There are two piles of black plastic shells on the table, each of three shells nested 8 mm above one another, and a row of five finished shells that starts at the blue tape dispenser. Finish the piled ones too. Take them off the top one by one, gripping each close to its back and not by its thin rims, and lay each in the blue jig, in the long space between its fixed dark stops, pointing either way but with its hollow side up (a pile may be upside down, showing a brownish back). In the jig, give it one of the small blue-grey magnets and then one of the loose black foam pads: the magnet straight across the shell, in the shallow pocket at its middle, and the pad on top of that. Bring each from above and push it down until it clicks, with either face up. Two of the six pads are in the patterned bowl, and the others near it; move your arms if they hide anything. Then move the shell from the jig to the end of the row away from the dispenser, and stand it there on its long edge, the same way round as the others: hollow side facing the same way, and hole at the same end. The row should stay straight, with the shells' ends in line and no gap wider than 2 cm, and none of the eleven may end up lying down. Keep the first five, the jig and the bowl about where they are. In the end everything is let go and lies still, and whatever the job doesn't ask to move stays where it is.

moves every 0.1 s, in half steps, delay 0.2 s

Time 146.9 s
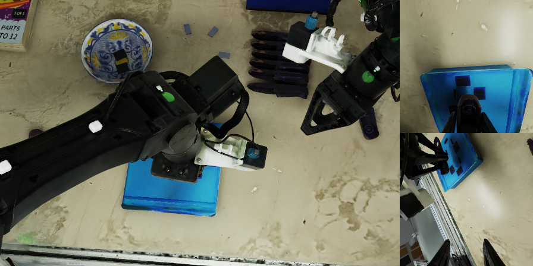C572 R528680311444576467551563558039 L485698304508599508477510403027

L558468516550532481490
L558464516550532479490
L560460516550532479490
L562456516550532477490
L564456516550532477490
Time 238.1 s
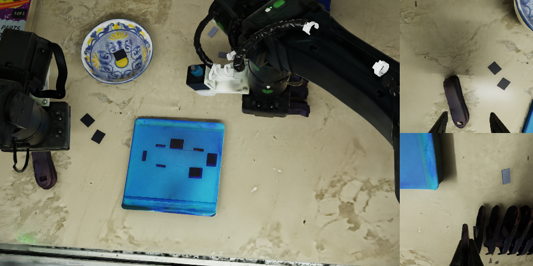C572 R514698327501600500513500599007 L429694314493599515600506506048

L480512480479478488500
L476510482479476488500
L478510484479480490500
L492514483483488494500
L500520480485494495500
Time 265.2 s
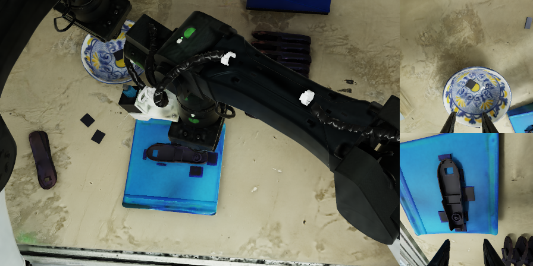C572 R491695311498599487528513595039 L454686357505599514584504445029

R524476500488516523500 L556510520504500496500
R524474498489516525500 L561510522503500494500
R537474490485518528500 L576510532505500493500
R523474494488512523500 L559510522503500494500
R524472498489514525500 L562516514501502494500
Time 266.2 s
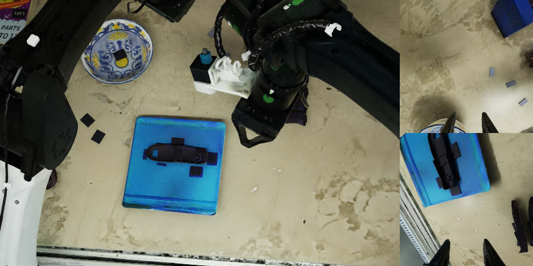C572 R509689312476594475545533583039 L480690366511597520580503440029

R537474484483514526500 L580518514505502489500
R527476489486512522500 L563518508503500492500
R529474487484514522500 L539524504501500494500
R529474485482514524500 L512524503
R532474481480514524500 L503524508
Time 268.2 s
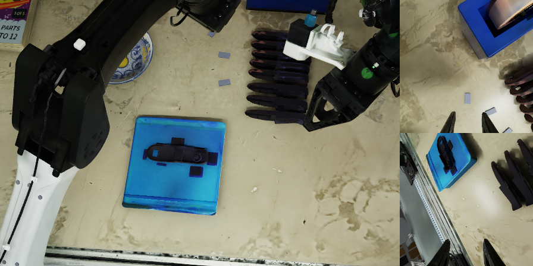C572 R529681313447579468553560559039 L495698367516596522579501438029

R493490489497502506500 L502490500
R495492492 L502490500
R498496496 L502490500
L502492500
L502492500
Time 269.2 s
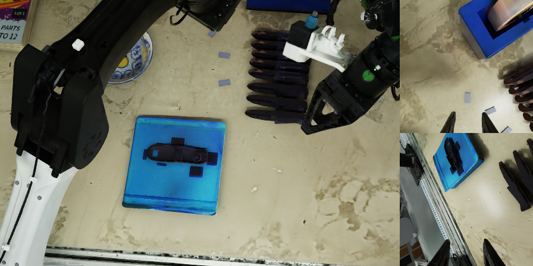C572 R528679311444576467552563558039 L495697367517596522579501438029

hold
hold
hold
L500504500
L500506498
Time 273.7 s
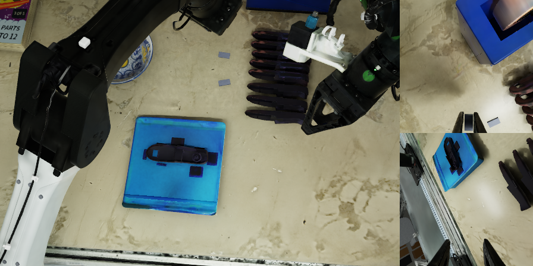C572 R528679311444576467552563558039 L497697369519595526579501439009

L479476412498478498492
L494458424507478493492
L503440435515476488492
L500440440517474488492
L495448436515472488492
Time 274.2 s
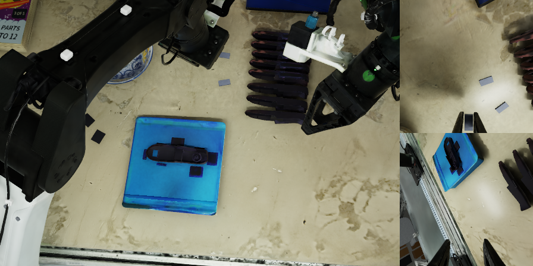C572 R528679311444576467552563558039 L489703350511598514585498447009

L493454434515472490492
L493454432515472490492
L493452434515472490492
L491452435515472488492
L489454435513472489492
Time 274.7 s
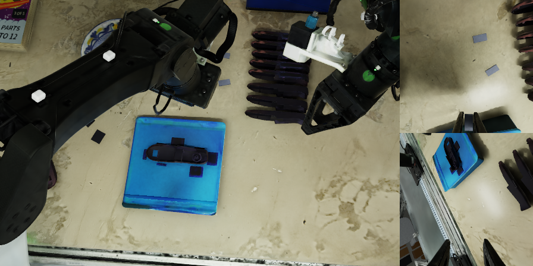C572 R528679311444576467552563558039 L485701333509598517592498460009

L487458433513472489492
L490460439513474491492
L493462446511476491492
L494464458511478491492
L493468469511480493492
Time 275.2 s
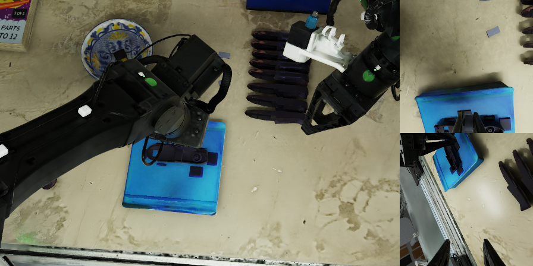C572 R528679311444576467552563558039 L481699317509598520596497474009

L493470473511484493492
L496470478510486495492
L499470486510490495492
L499478494510492495492
L496486498510496497492
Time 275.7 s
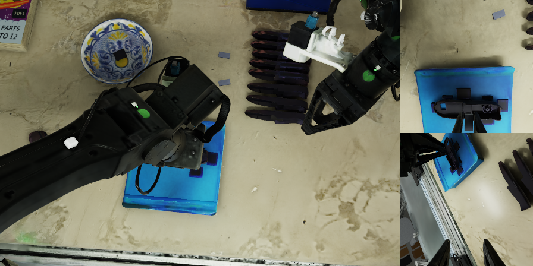C572 R528679311444576467552563558039 L480698310509597522598495483009

L498492500510498497492
L502490504510500495492
L505488506510500495492
L505484506510500495492
L505480506510500495492
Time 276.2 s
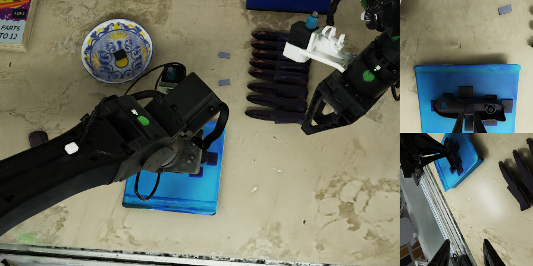C572 R528679311444576467552563558039 L479700308508597522599495485009

L505480506508500497492
L504478504508500497492
L502478504508500497492
L502478504508500497492
L502482504506500497492
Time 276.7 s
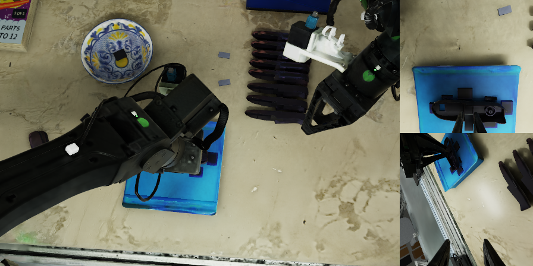C572 R528679311444576467552563558039 L479700309509597524599495485009

L502488502
hold
hold
hold
hold
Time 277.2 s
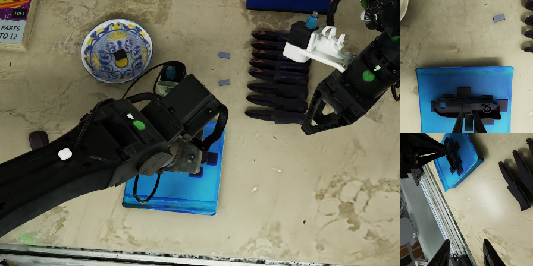C572 R528679311444576467552563558039 L480698309510596526599494485009

L500504504
L499510506
L499512506
L499514506502502498492
L498518504
L496518502
L496516502
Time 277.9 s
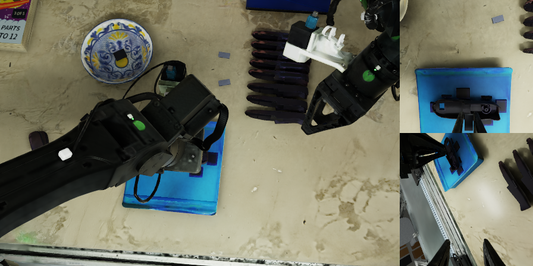C572 R528679311444576467552563558039 L480698309510596527599494485009

L496514502
L494514501
L494514501
L494514501
L494512501
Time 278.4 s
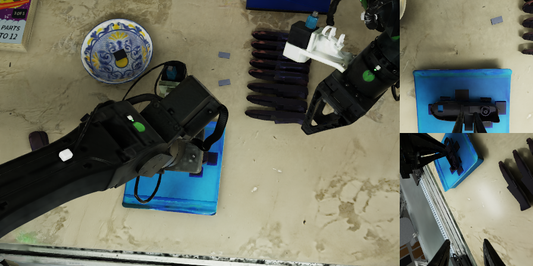C572 R528679311444576467552563558039 L480699310511595528599493485009

L496510500
L498508498
L500506498
L502506498
L502506498
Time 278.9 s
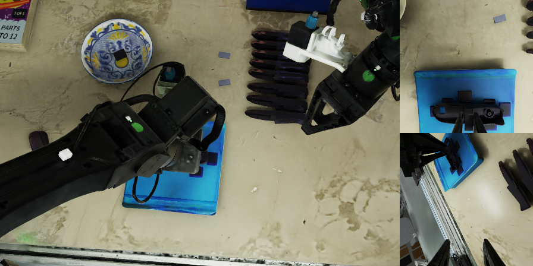C572 R528679311444576467552563558039 L480700310511595528598493484009

L500504498
hold
hold
hold
L500506498
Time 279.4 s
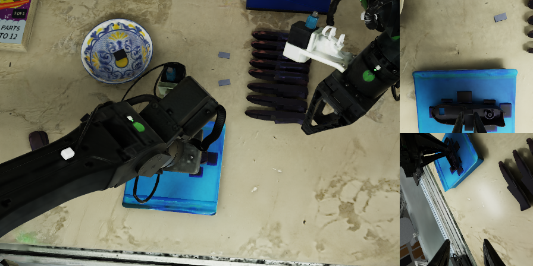C572 R528679311444576467552563558039 L480700310511596527598494484009

L500510498
L500516500
L500516500
L500510502
L500504502
L498500504
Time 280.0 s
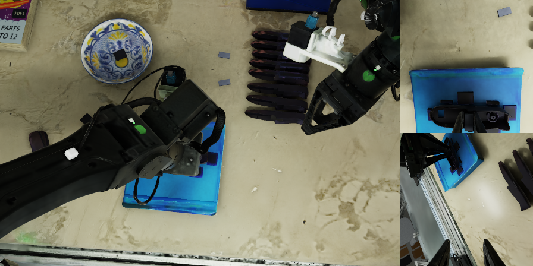C572 R528679311444576467552563558039 L479703309510596526599494484009

L496500504
L496500502502500500519
L500498502502502500519
L502496502502502500515
L502496502
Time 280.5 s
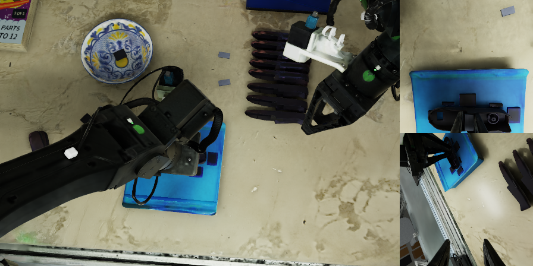C572 R528679311444576467552563558039 L479704310510596526599494484019

L502496502
L502496502
L505472506504500498500
L507448507506500495500
L505436508506500495500
L507430509505500493500
L502452500488502499500
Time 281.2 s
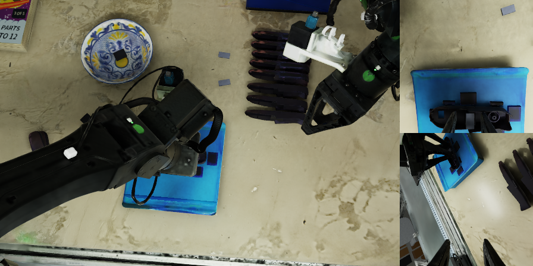C572 R528679311444576467552563558039 L479702310510596526598494484026

L495478490468502505500
L492496485453504511500
L490514477443506514500
L489514471455506511474
L491504471471504507474
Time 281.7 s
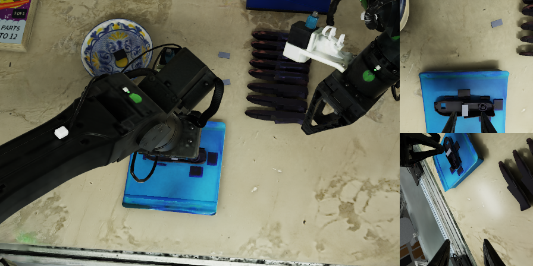C572 R528679311444576467552563558039 L480696312510599513598492484026

L493496473484504504491
L498492484490502501500
L501492492
L503492494
L504502498
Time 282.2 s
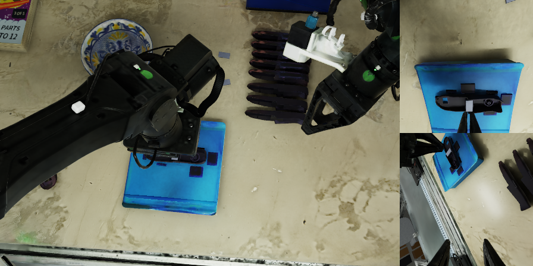C572 R528679311444576467552563558039 L478697309506600502598494484000

L502514498
L500522496
L500526498
L500528496
L499532494
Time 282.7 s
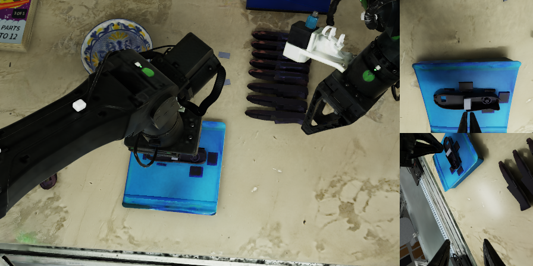C572 R528679311444576467552563558039 L479697309507600501598493484000

L497532494
L498526496
L498518496
L500514496
L497514494
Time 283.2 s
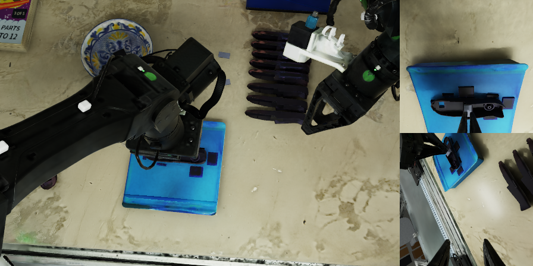C572 R528679311444576467552563558039 L479700309507600501598493484000

L497514494
L495514494
L495512494
L498508498
hold
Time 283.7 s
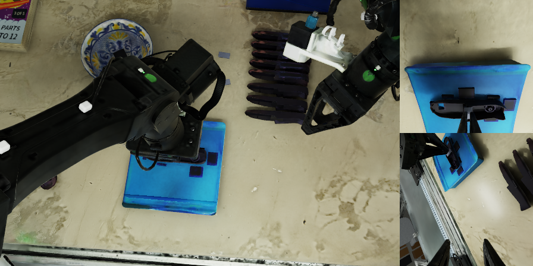C572 R528679311444576467552563558039 L478701309507600501598493484000

hold
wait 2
L500504500498500502500
L500508498
L500512500
L502510500
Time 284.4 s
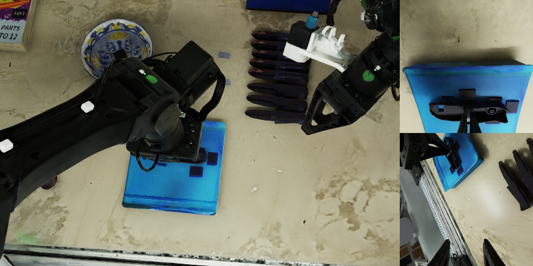C572 R528679311444576467552563558039 L478702309506600500598494484000

L500514498
L497518494498500502500
L497520494496500504500
L497520492494500505500
L497524490495502507500
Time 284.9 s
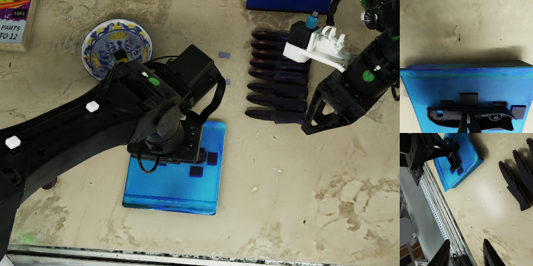C572 R528679311444576467552563558039 L478705308506600499598494484000

L495528488493502507500
L495528488493502507500
L495528488493502507500
L495528488493502507500
L495528488493500507500
L495528488493500507500
L495528488493502507500
L495528488493502507500
L495528490493502507500
L502498500500500502500
L509470511508500495500
L509460509506500495500
L509452509506500495500
L507438509505500493500
L503428508506500495500
L487438509504492496535
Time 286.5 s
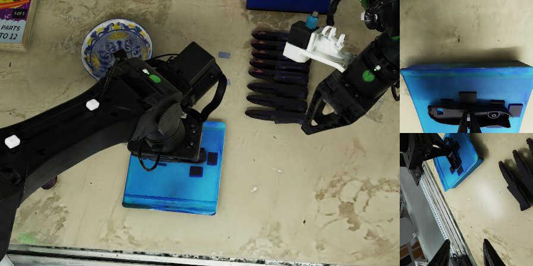C572 R528679311444576467552563558039 L479703309506600499598494484000

L475452513504484498535
L456470519500470500522
L440478524498458502500
L434482525498452502500
L430484521498450504500
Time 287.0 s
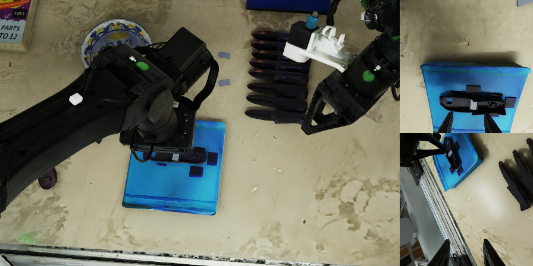C572 R528679311444576467552563558039 L474698312505600500600494494034

L432484519500450504500
L432482521500450504500
L432480525502450504500
L430478525502450504500
L430478525503450506500
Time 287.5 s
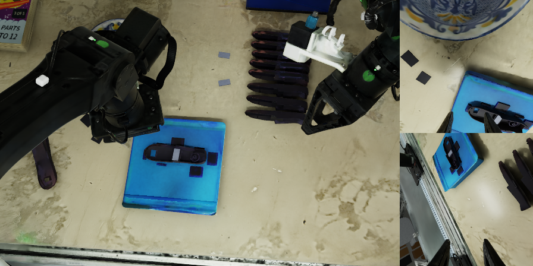C572 R528679311444576467552563558039 L463698317504600498597497523034

L428478523503450506500
L428478523503450506500
L432478525505452506500
L450478519505464506500
L457478516505468506500
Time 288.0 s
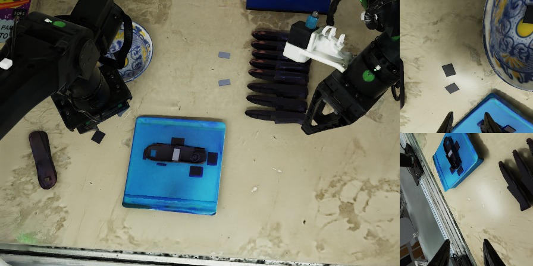C572 R528679311444576467552563558039 L450698322503600498585499552034

L463478516505472506500
L462478518505472506500
L464478520505476506500
L472478517505482506500
L481486512505488506500
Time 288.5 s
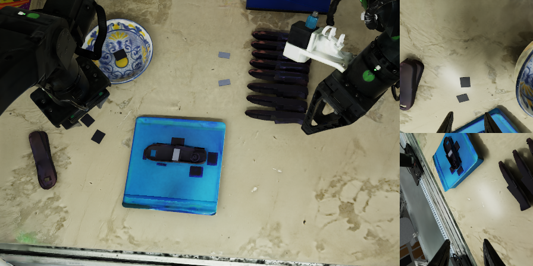C572 R528679311444576467552563558039 L443698325502600498574500567034

L487494507503492506500
L488502505503494506500
L488508505503496506500
L488510505503496506500
L488508503
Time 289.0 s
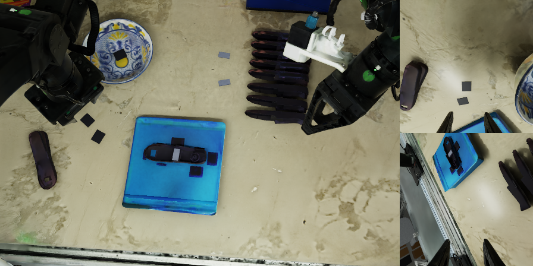C572 R528679311444576467552563558039 L442697326502600499570499571034

L490504503
L490500501
L490500499
L488500499
L490500499
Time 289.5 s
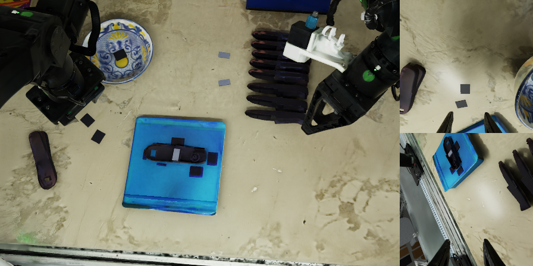C572 R528679311444576467552563558039 L442699326501600500570499572034

L492498499
L496498498
hold
hold
hold
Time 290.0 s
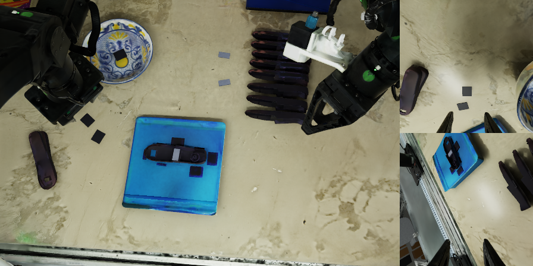C572 R528679311444576467552563558039 L441699327499600501569500572034

hold
L500520498
L500536498
L500536500
L501536508
L503532514
L503532514
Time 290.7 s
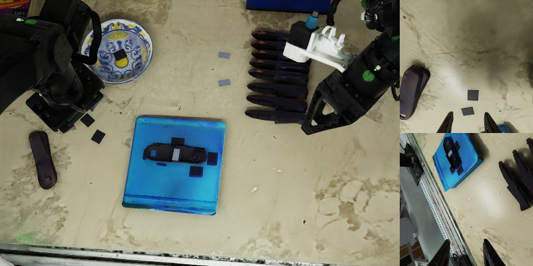C572 R528679311444576467552563558039 L440703324498600498569503572034

L503530512
L505522512
L505518514
L505518512
L503518510
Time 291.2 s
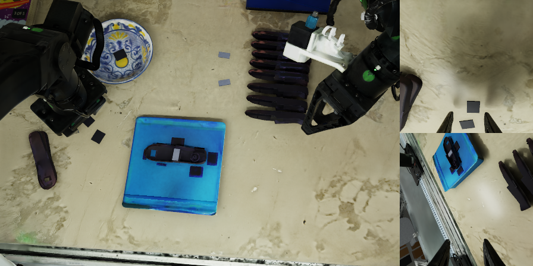C572 R528679311444576467552563558039 L440708325499600499569502572034

L503518508
L503518508
L503514508
L503510508
L503506508
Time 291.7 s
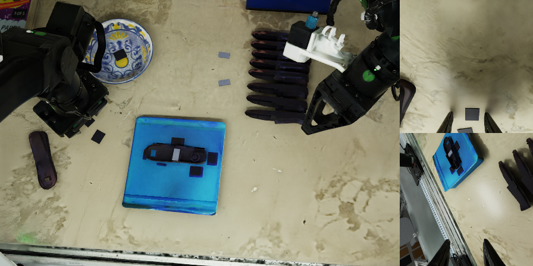C572 R528679311444576467552563558039 L440710325499600499569501573034

L503504508
L503504506
L503504506
L503504506
L502504504
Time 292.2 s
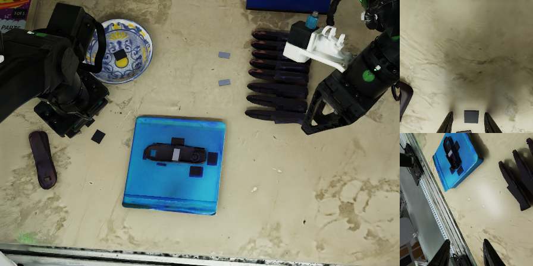C572 R528679311444576467552563558039 L440711326499600500569501573034

hold
hold
L502500502500502498466
L502500502500502498466
L502502500500502498486
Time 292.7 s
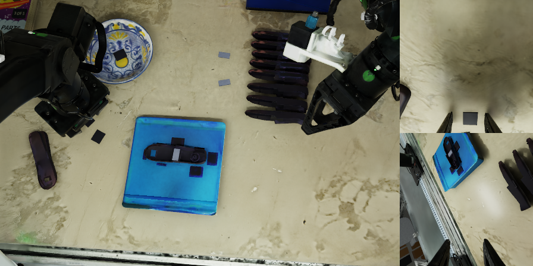C572 R528679311444576467552563558039 L440711326499600500569500573014

L502500500500502498486
L502500500500502498486
L503470506502502498490
L505440512506500497490
L505414510506500497490
L505394508506500497490
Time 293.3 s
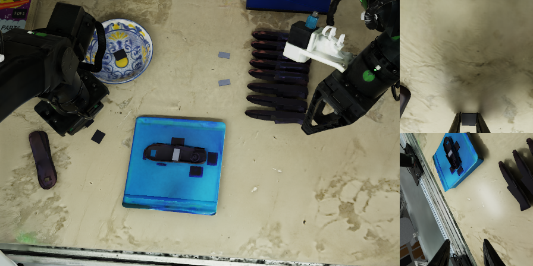C572 R528679311444576467552563558039 L440711326499600500569501572015

L516412494504508498490
L526442479500518498490
L544470463498532498490
L560478458498542496490
L568480457500548496490
